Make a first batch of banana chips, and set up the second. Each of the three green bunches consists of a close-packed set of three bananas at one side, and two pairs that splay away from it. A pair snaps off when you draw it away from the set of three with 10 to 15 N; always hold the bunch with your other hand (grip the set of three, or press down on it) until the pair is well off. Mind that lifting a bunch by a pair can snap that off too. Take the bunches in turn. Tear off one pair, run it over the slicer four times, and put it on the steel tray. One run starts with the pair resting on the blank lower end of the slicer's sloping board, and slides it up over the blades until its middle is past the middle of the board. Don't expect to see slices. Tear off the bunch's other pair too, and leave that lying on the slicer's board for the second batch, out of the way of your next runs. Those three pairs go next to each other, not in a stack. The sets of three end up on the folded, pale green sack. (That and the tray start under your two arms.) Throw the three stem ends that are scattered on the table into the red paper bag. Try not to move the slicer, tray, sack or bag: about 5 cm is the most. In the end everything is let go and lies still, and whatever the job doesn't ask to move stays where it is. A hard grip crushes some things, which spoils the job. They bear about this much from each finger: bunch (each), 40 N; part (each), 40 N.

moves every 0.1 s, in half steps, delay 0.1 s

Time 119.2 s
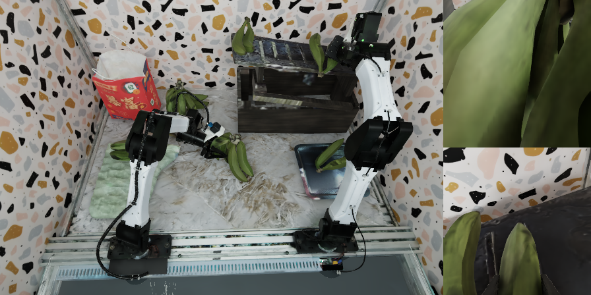C555 R611627445506553585591533473035 L510699385593527474477488404061

R639512495501508498500
R628518504501508498500
R575522514
R528534516
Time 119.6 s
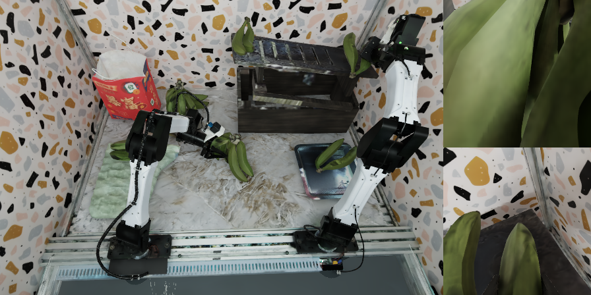C555 R635625442514549586589533467035 L510699385593527474477488404061

R498534516493496502500
R482528517494494501500
R484526515494496501500
R486528515494496501500
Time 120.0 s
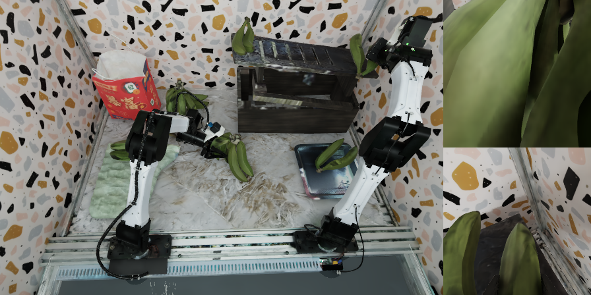C555 R636626442514550586589532467035 L510699385593527474477488404061

R490526513496498502500
R497520508
R500510503
R502504501
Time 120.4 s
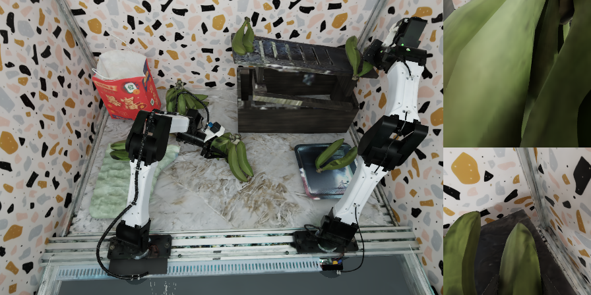C555 R635628444512551585589532468035 L510699385593527474477488403061

R503504500
R503504500
R502504501
hold
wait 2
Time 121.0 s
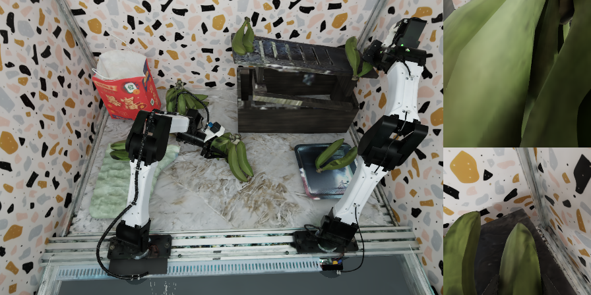C555 R635629444512552585589532468035 L510699385593527474477488403061

R500512490494508515500
R499522482488516529500
R496552479479512531500
R496574479472508527500
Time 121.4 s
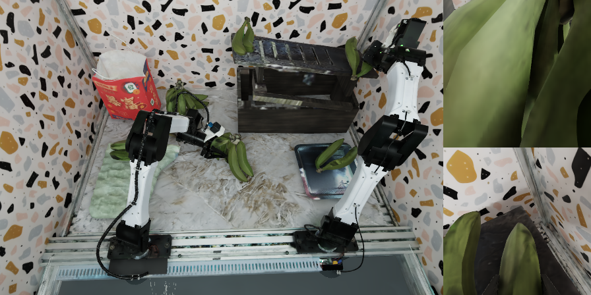C555 R634631443511555583585538463035 L510699385593527474477488403061

R498566483475504519500
R495552486480500513500
R488540489483498512500
R480536490485498514500
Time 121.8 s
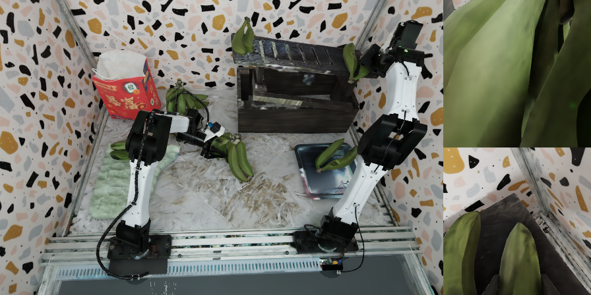C555 R634635442510558581583540461035 L510699385593527474477488403061

R432526491486496515500
R385516493489492514500
R328510495489488512500
R276502493489480512500
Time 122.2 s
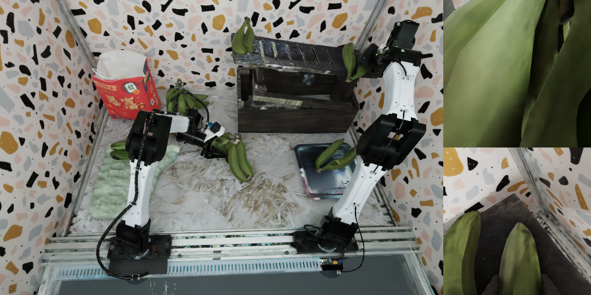C555 R631634443513558580581540458035 L510699385593527474477488403061

R246500491488472513500
R250504486486472512500
R296508481486478509500
R335510480484480508500
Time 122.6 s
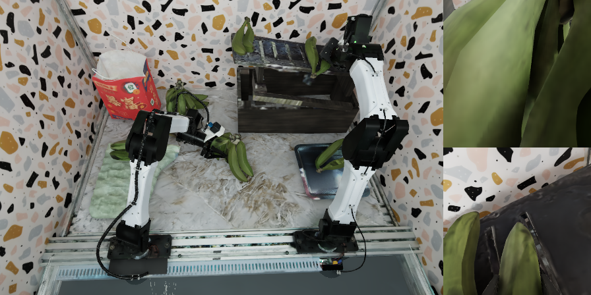C555 R591630446501556583586542470035 L510699385593527474477488403061

R392514481484486508500
R445518486486492505500
R499492494499506502500
R522462501511512498500
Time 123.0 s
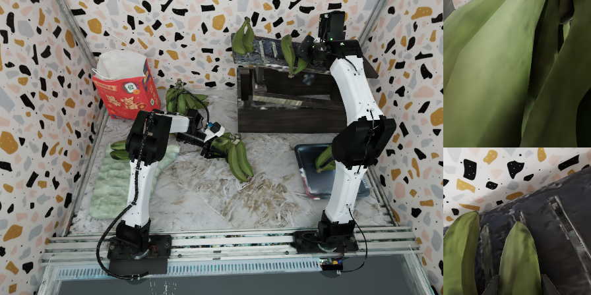C555 R576628445494556582587543477035 L510699385593527474477488403061

R574464498511512496500
R622468495512512494500
R674480489508514496500
R701486480505516496500
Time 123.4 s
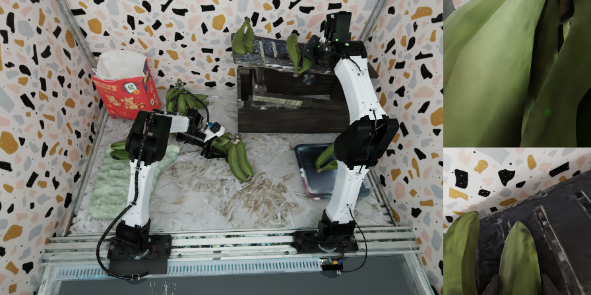C555 R589629446498556583586544473035 L510699385593527474477488403061

R701484477504514495500
R683484478506510495500
R646496480501504498500
R624514486494500501500
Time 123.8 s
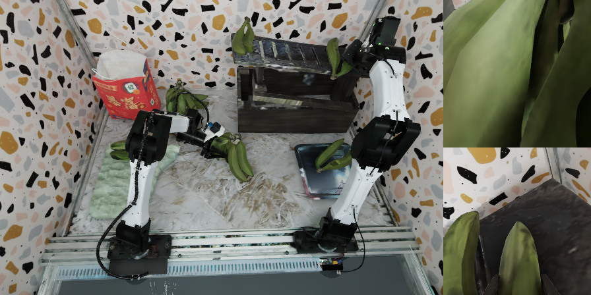C555 R624631442511556582582542461035 L510699385593527474477488403061

R572540492486496505500
R527566488477492507500
R496562485477492507500
R484544488482490507500
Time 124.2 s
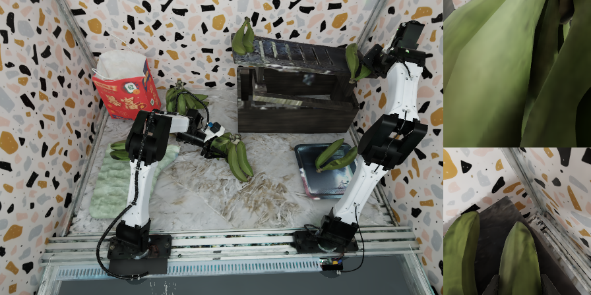C555 R636635442512559580581541458035 L510699385593527474477488403061

R476538489484490508500
R467534490486490509500
R418524493487488510500
R370512496489486512500
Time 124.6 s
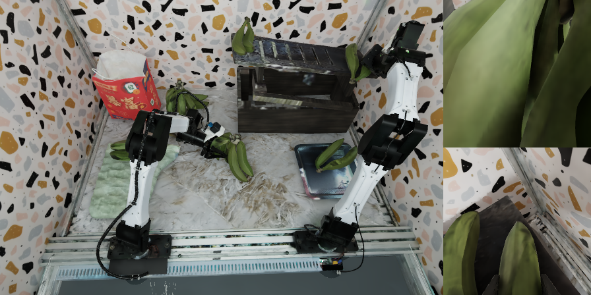C555 R636635442513559580581541458035 L510699385593527474477488403061

R311506497489482512500
R264500497490476513500
R246500491488472513500
R252506485486474512500
